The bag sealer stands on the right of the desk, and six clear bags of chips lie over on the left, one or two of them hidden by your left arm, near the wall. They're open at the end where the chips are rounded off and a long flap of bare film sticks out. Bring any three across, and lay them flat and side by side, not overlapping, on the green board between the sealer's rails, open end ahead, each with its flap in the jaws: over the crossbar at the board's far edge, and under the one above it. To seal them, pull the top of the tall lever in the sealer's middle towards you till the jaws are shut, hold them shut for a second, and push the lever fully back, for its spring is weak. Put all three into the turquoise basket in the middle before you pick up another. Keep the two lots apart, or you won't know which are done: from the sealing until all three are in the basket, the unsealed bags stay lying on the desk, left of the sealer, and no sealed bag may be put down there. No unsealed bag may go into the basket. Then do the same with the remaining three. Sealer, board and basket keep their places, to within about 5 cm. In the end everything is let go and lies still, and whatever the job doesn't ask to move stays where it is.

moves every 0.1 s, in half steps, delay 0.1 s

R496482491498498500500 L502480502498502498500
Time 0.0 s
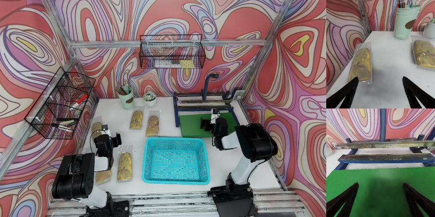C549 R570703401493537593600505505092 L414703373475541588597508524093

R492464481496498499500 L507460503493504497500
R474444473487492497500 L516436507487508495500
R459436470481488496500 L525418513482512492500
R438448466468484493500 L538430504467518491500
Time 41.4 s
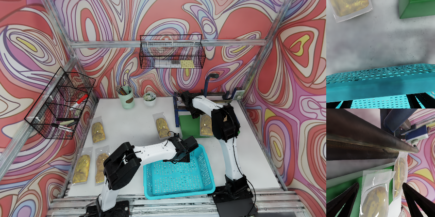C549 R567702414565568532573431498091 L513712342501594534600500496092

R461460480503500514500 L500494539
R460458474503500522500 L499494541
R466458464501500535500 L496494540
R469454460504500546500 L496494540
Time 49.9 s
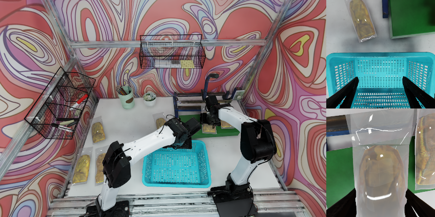C549 R569702394506592538600498491072 L513686348502594534600500495092

R507508568507472503490
R491510563503478503490
R486508560503484503490
R489500554503488503490
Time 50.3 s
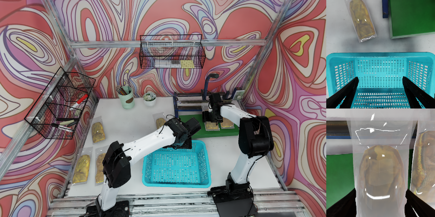C549 R571705400504592539600496499072 L513686348502594534600500495092

R493498553503492505490
R494500546501492506490
R496502538499494504490
R496500528499494504490
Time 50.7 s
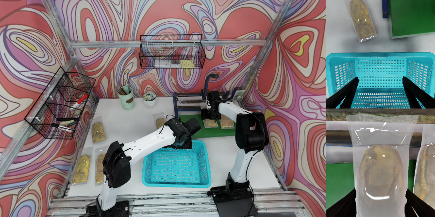C549 R571705406503592539600497501072 L513686348502594534600500495092

R497504513497494505490
R496508501493496504490
R497514497493496504490
R497518495491496504490
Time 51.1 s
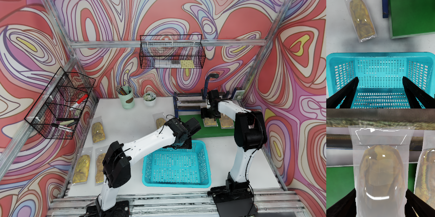C549 R570706408503592539600497501072 L513686348501594534600500495092

R498514498493496504490
R498512498493496504490
R498508498495496505490
R496506501495496505490
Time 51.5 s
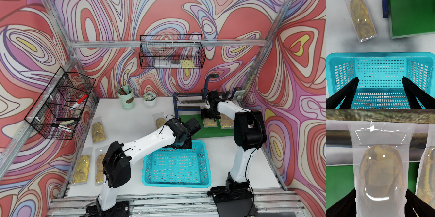C549 R571707407503593537600496502072 L513686348501594534600500495092

R496504501495496505490
R496504501497496505490
R498502502
R499500504
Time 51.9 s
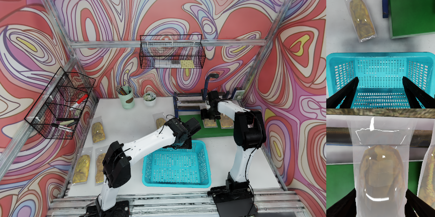C549 R570708407501593536600498502072 L513686348501594534600500495092

R499498504
R499498504
hold
hold
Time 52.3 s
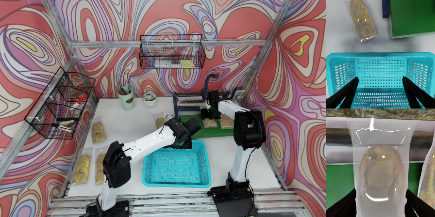C549 R570708407500593536600499503072 L513686348501594534600500495092

hold
hold
R500500500500500500521 L478500513502498500500
R500500500500500500521 L459498527504494499500
R500480498500500500518 L437492542508490498500
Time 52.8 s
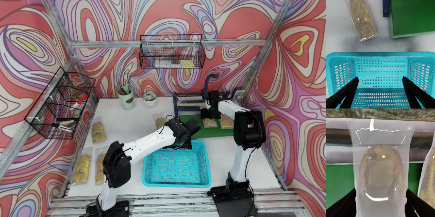C549 R570708408500593536600499503082 L512688347500594533600502495092

R501462496 L427470559515488493500
R501456494 L437454557518490488500
R495440487 L440450556520490488500
R492426481 L440456556520492489500
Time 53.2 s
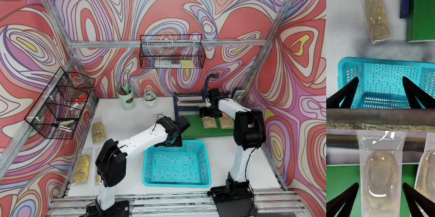C549 R570704409500593536600499503092 L500691353495594533600504502092

R489424480 L447466548519492492500
R471430480502498500500 L440470552519492494500
R454446477502496500500 L436468555521492493500
R450464476 L445466549519494494500
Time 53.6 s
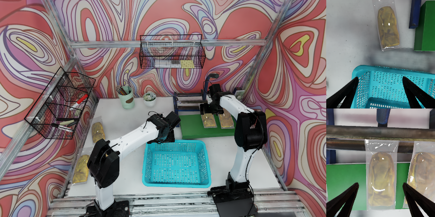C549 R569696408499593536600499505092 L491691358493593536600504508092

R438474479502496500500 L440466552521492493500
R433476484504498499500 L436470553523492493500
R442476488 L444472545521494493500
R435478492506500501500 L439474548523492495500
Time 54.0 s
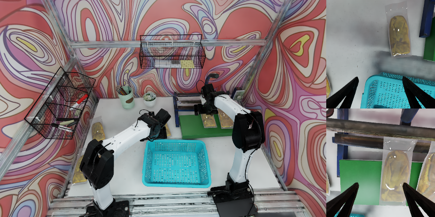C549 R556694406496593535599500511092 L478692364490592539599504515092

R435484492506502499500 L438474552525492495500
R447490493 L447474546523494495500
R437500491504502499500 L439474548524492497500
R432514490502500498500 L437474550526492496500
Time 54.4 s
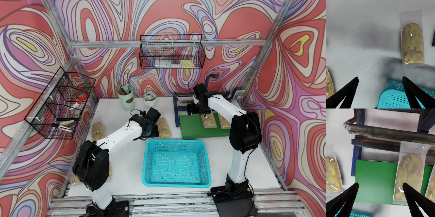C549 R546692405494592538599500514092 L468694369488590543598504519092

R445518493 L446474544526494496500
R435520494503500497500 L440474546526492496500
R433520494506502499500 L439474548528494498500
R440516499508502498500 L444472545526494498500
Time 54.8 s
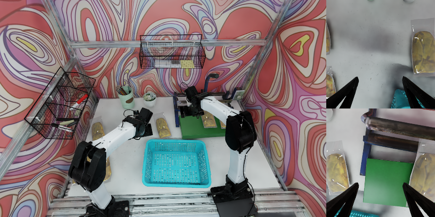C549 R536695403494593537598500517092 L460696371485588545597504524092

R432518496508500500500 L438472546528494498500
R428520497508502500500 L437468548528494498500
R436516497510502500500 L442466545528494498500
R429516495510502500500 L438464546529494500500
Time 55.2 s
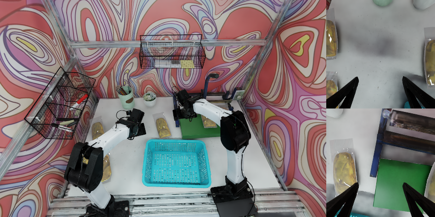C549 R525699401492592538598500521092 L449699375482586548596504529092

R427514491510502500500 L438464546531494501500
R436510495510502500500 L444464543529494500500
R428512491511500502500 L437462542531494501500
R428514489511500502500 L434458545531494503500
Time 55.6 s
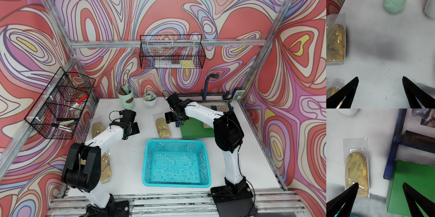C549 R513701398490591540597500525092 L439701378478583552594504533092

R434512490511502502500 L439458540531496503500
R427516485513502501500 L435458541531496503500
R425518483513502501500 L435458541531496503500
R430516487513502501500 L437458540531496503500
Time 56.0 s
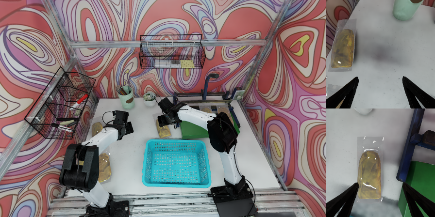C549 R502704395488590542596500528092 L429702380474579555593504538092

R454510494511504502500 L431462539533496503500
R482502502508506500500 L426468538534496505500
R498496509508508500500 L440468535531498503500
R504496511506508499500 L439472538532498505500
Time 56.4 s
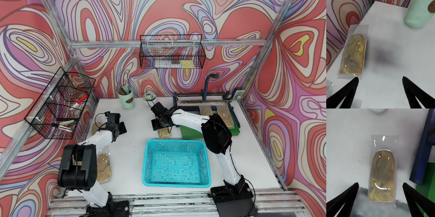C549 R494706392486589544595500531092 L417703381469575559590504543092

R502496510506508499500 L437480538532498507500
R504498509506506499500 L442484533530500506500
R503502505504506499500 L436498528528498506500
R502504502 L439500530528500506500
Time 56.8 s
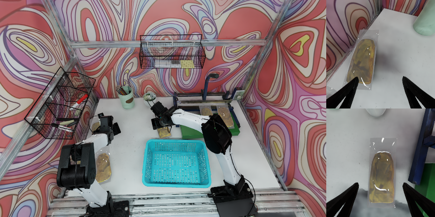C549 R494705393487588546596499529092 L408706382464570562588503547092

R502506500 L439498530528500508500
R502506498 L445494530526500509500
R502506498 L456486532526502509500
R501506496 L466480532526502507500
